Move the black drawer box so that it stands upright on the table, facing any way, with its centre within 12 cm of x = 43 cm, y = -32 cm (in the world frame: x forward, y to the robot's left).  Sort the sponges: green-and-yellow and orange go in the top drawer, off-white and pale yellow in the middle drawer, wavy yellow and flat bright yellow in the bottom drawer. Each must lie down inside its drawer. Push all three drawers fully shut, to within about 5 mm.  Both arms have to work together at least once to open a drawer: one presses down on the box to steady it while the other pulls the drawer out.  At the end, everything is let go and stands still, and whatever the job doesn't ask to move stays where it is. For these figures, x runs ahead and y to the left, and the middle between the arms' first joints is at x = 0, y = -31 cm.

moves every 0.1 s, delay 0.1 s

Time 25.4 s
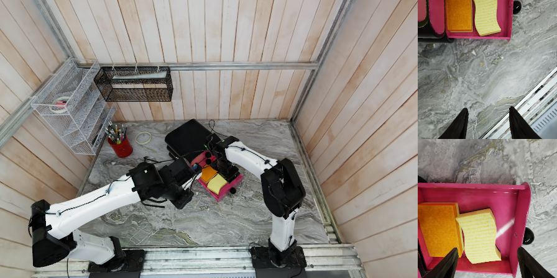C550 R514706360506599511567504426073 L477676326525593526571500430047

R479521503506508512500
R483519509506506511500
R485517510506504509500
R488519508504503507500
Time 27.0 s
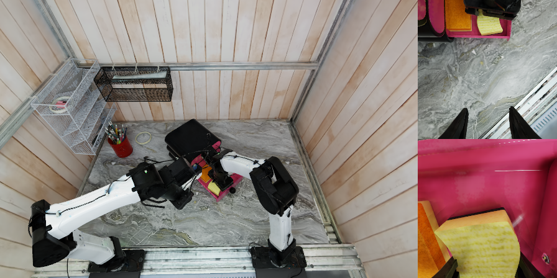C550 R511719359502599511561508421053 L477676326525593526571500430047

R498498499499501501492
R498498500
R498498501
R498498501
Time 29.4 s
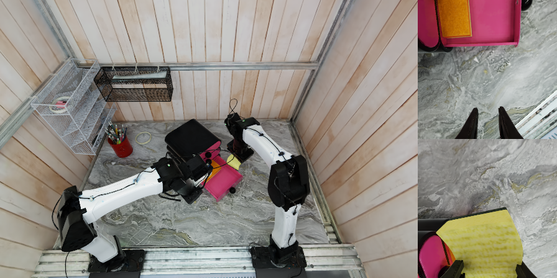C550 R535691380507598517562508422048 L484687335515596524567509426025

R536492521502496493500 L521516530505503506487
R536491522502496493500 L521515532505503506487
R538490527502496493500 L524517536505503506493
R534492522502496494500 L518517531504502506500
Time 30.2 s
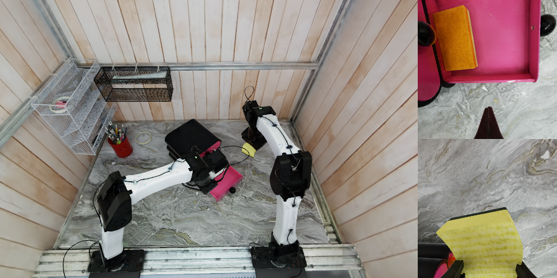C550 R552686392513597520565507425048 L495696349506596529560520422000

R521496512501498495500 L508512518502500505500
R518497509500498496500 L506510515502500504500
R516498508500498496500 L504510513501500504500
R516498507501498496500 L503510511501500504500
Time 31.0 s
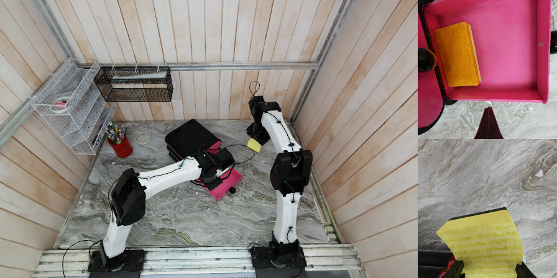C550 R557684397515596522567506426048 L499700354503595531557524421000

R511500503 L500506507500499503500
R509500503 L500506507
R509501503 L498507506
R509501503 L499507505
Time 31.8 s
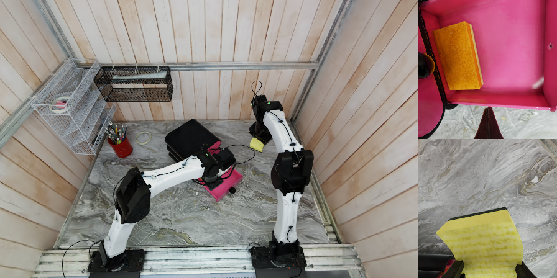C550 R560684397517596521567504426048 L499701356500595531557525422000

hold
hold
hold
hold
hold
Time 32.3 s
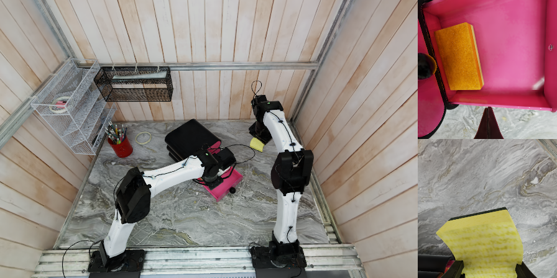C550 R560684397517596522568505426048 L499701356500595531557525422000

hold
L492508504500498507500
L483515509499497513500
L476523513498496519500
L470526513498495522500
L473526510498497517500
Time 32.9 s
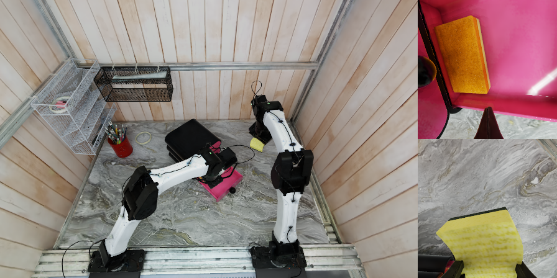C550 R560684397517596522568504426048 L495707360486594530556532423000

L478524506499498511500
L485514502500499505500
L491509500
L498509501
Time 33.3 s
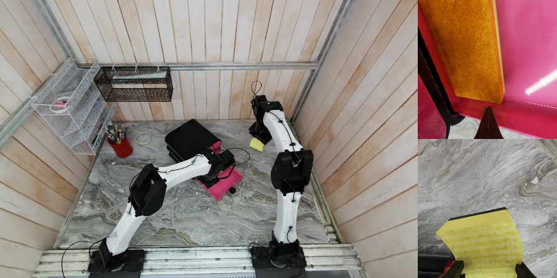C550 R560684397517596522568504426048 L490713362477593528554536424000

L503511503
L504515504
L505518505
L504512504
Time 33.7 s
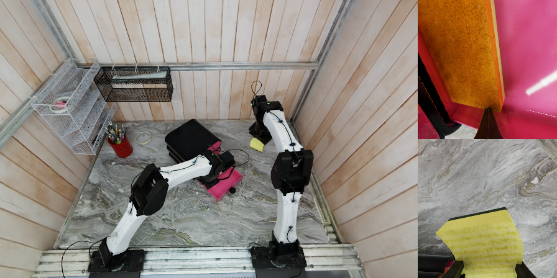C550 R560684397517596522568504426048 L491717363477593528554536424000

L504505504
L506501506503502496500
L510500508505504494500
L512500510507505491500
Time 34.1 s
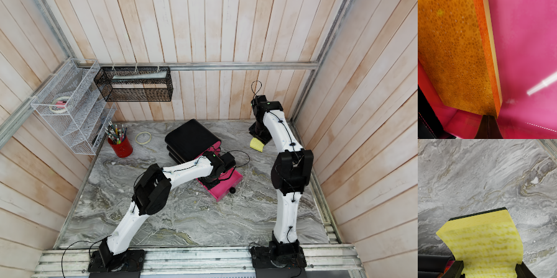C550 R560684397517596522568504426048 L492719364479593530554537424000

L513498510508505490500
L515493511509505488500
L519493513509506486500
L517493510507504488500
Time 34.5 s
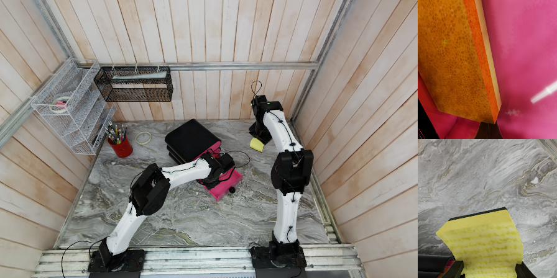C550 R560684397517596522568504426048 L494720366485592536552539424000

L514493507504503490500
L516494499503502492500
L518494491501501494500
L522494486501501495500
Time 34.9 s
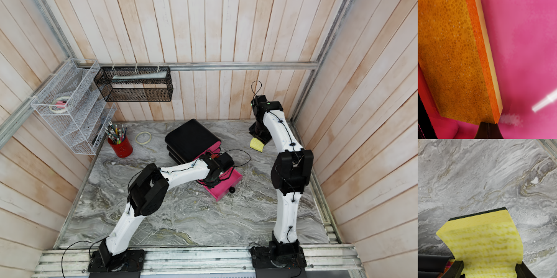C550 R560684397517596522568504426048 L496720368489591539552539424000

L526494483501501495500
L530494482501501495500
L530497484501500496500
L527500487501499497500
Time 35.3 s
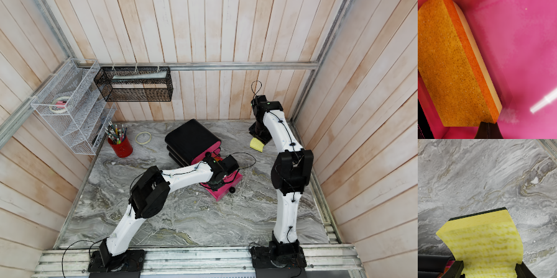C550 R560684397517596522568504426048 L502718363492591540552538423000

L526501489501499497500
L518500492501499497500
L511499496
L501496495
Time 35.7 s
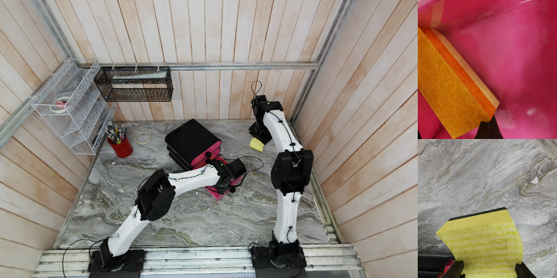C550 R560684397517596522568504426048 L508718361494591540552537423000

L497492492
L497479492
L498466493
L502458497502495495514
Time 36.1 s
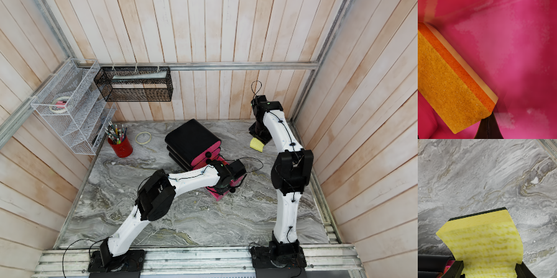C550 R560684397517596522568504426048 L506718360491592538551537423000

L506454500503491492510
L505460500503485489522
L503468500503481487514
L502474500503479486523
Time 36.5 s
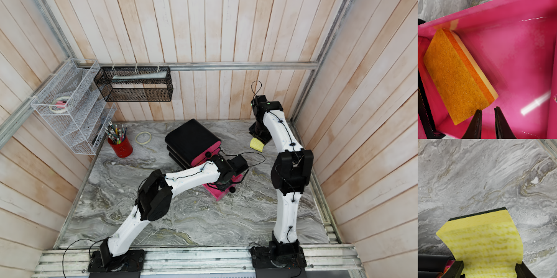C550 R560684397517596522568504426048 L509710361493591540562535430025

L503476501503478485516
L505473502503477484523
L507472504504477483516
L506473505504476483524
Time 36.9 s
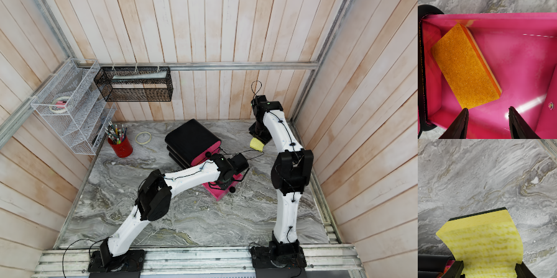C550 R560684397517596522568504426048 L510708362495591541578529445054

L504477505503476484516
L503477505503476484523
L503479505503476484516
L502484503502483489508
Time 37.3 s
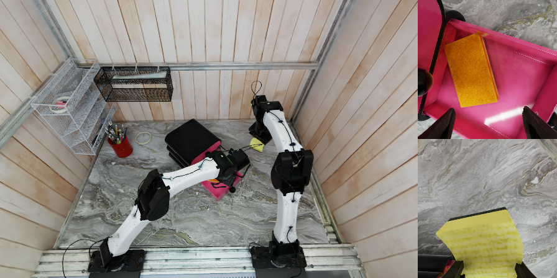C550 R560684397517596522568504426048 L511704364498590543591519465085

L501487501501489492500
L501489500501494495500
L499492499500496497500
L499492499500497498500
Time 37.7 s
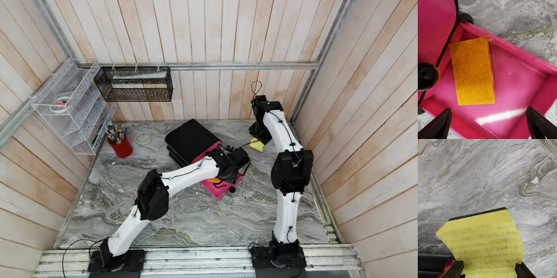C550 R560684397517596522568504426048 L512703364498590543595515472085

L500492499
L500494499
L500496499
L500497499
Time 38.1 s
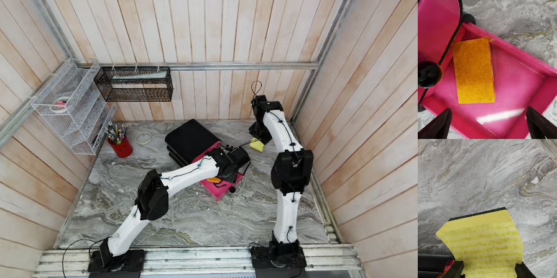C550 R560684397517596522568504426048 L512702364498590543596514474085

L500497499
L500497500
L500497500
L500497500
L500497500
L500497500
L500497500
L500497500
L500497500
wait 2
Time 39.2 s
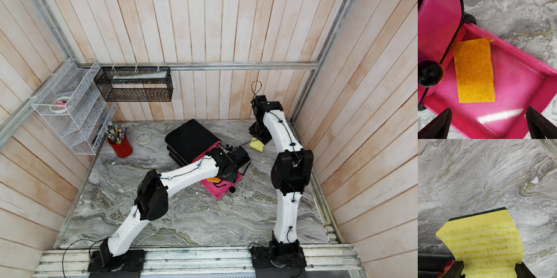C550 R560684397517596522568504426048 L512701364499590543596514475085

hold
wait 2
L495504505502499498500
L489507511504497496500
L486509516506495494500
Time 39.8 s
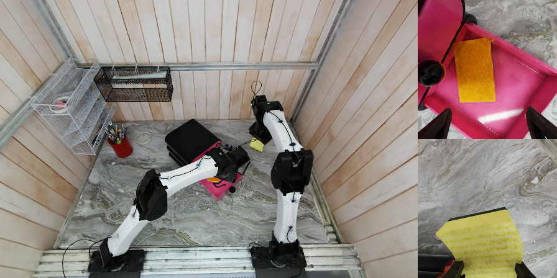C550 R560684397517596522568504426048 L509702364498590543596514475085

L489508522509494491500
L495516521509495491500
L499525518509496492500
L504530514508497494500
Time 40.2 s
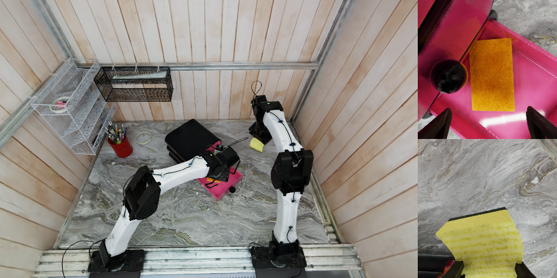C550 R560684397517596522568504426048 L503707368501589546598509481085

L507531511506498496500
L508526510506498496500
L507527509505498497500
L503527506503498500500
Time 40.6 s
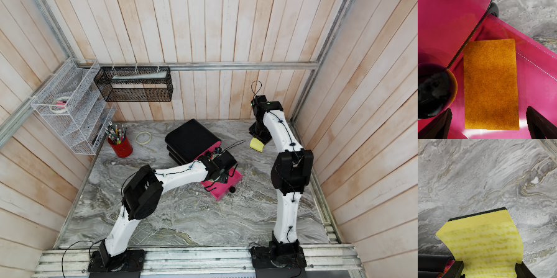C550 R560684397517596522568504426048 L505713370505587550598505481085

L502523505
L501520504
L499521503
L499522502500498503467
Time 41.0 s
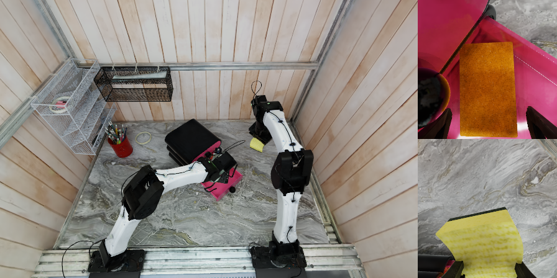C550 R560684397517596522568504426048 L505713370506586551598504482085

L498522502500498503467
L498519501500499503483
L499512500
L499506499
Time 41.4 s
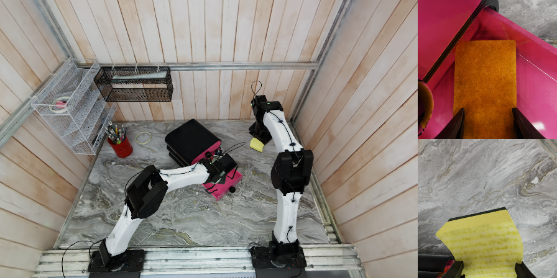C550 R560684397517596522568504426048 L505717371504585552598506483053

L499506498
L499506498
L499506497
L505501487498506500500
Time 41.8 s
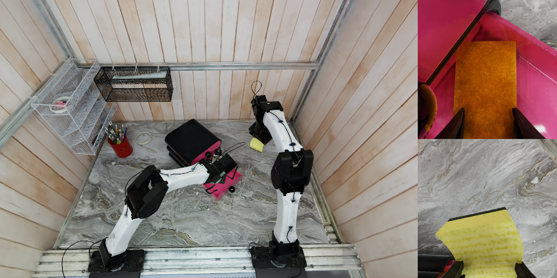C550 R560684397517596522568504426048 L505717372503585553598507484053

L511497477498511500500
L515485470497518500500
L518474464496523500500
L516461467495528500500
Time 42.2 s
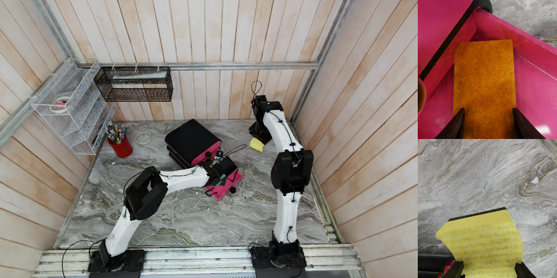C550 R560684397517596522568504426048 L507717368507584553596509474053

L513448473497530499500
L504439477499529498500
L496434477501527496500
L494445482501520497500
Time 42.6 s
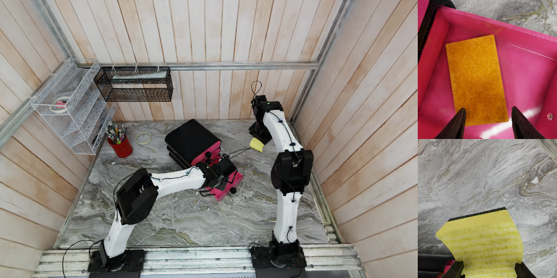C550 R560684397517596522568504426048 L508708360519587546586507450053

R488504492499502501500 L488453479501515497500
R476507484499504503500 L482461476501511497500
R467509477498506504500 L473462470501510498500
R467499482502505504500 L480461477502508497500
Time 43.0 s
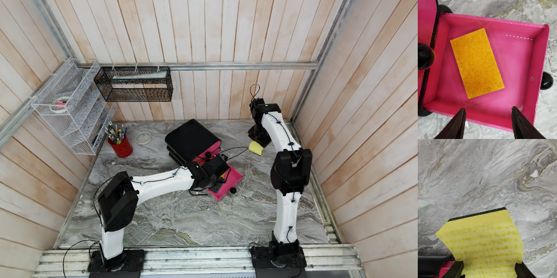C550 R556691392517598514566499425048 L501701353522588542580507441053

R466489485506506505500 L483456479503507495500
R467488484507507505500 L481459476502507495500
R463491480505508506500 L474461470501508497500
R468492484504507505500 L480464474502507497500
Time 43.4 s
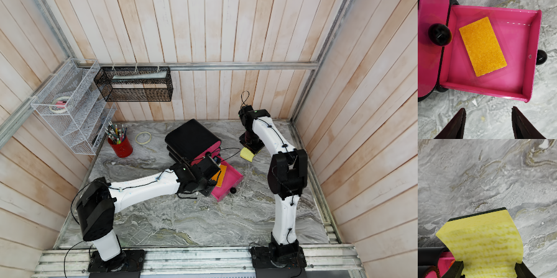C550 R546692386515598513563501422048 L494694347525588541578507438053

R467494484504507505500 L481463473502507496500
R468496482504508506500 L479465471501508497500
R463497477503509506500 L473465467501508497500
R468493483504507506500 L479467472501507497500
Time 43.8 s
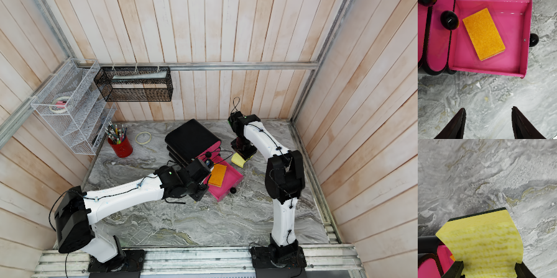C550 R536696380513599511559501419048 L487687340528587540575506435053

R468493484504508506500 L478467472501507497500
R468495482503508506500 L476469470501508498500
R464496478502508506500 L472470467501508498500
R468495481503507506500 L476471471501507498500
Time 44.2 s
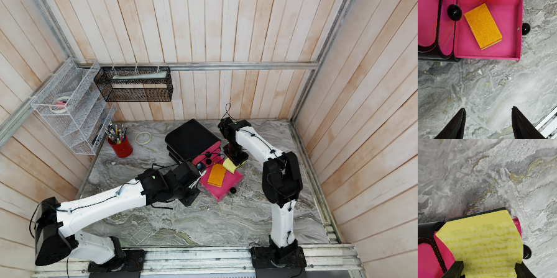C550 R526698374510599509555502416048 L480680332530587540572506431053

R472494484503507506500 L485478481501506498500
R478493487503507505500 L492486488500504499500
R479492488503506505500 L496490492500504499500
R480492488503505505500 L498489493500504498500
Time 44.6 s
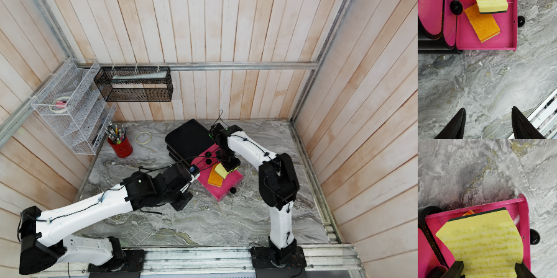C550 R518700370508599508550503414048 L476678329531587539571506430053

R483491490503505504500 L499489494501504497500
R486490492503504504500 L499488494501503497500
R488489493503503504500 L499488495501502497500
R489490493503503503500 L500490496501502497500
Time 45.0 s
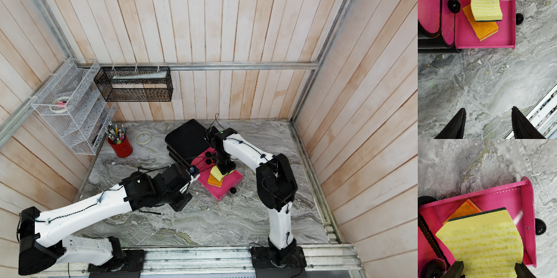C550 R514701367506599508548504412048 L476676328532587538570506428053

R489490493502502503500 L501493498
R489490493502502503500 L502496500
R491490494502502503500 L502497501
R494490496502502503500 L501497501
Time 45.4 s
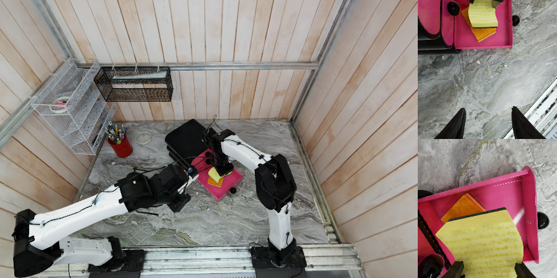C550 R512702366505600508546504411048 L476675327533586538569505427053

R495490497503501502500 L501498501
R496490497503501502500 L501497501
R497490497503500502500 L501497501
R497489497 L501498501
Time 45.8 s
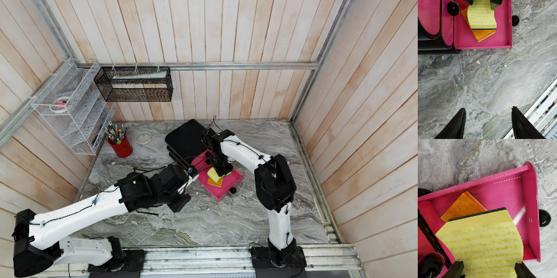C550 R511702365505600508545505411048 L476675327534586538569505427053

R497489498
R498492499
R499497500
R500501500
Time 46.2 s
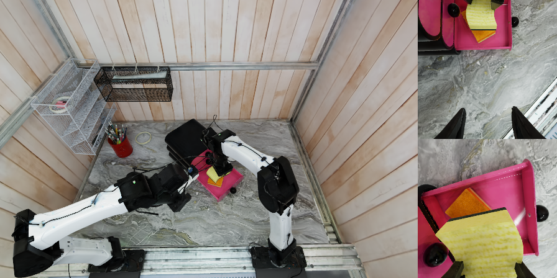C550 R511699365503599510545508411048 L476675327534586538569505427053

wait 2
R511498507500499498500 L509506511500495500506
R522495515501497497500 L518513521499490501506
R531492521501495496500 L526519531499486501500
R528491520501495496500 L521517527499487501500
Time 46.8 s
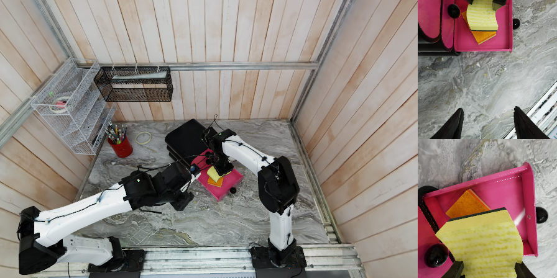C550 R514698367504599510546507412048 L480677330531587538572505430058

R529489521502494496500 L520516528500486500507
R529489520502493495500 L521514532501484500507
R534489522502492494500 L525517538500482500500
R528491519501493495500 L518518531500485501500
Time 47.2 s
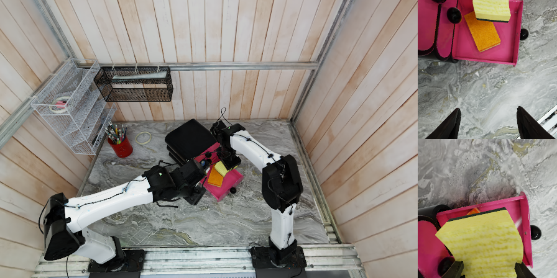C550 R522695373505599513550509414048 L489682338526588540579505439064

R530491520501493495500 L515519530500484501508
R530492520501492494500 L517518532500483502508
R534493523501492494500 L522520537500481502500
R529496519500493494500 L513521530499484503500
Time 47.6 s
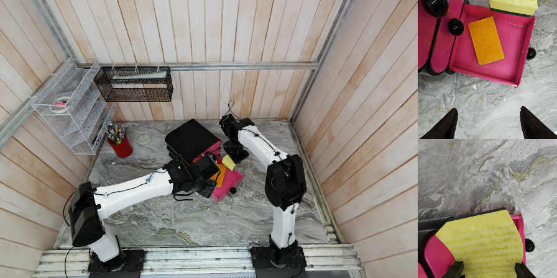C550 R530691379507598517553510416048 L497686347521588543586504450071

R531498520499493493500 L506523524498485504505
R533499522499492493500 L504520522498486504505
R535499524499492493500 L507519524499486504500
R540498526499492493500 L506523524498486505500
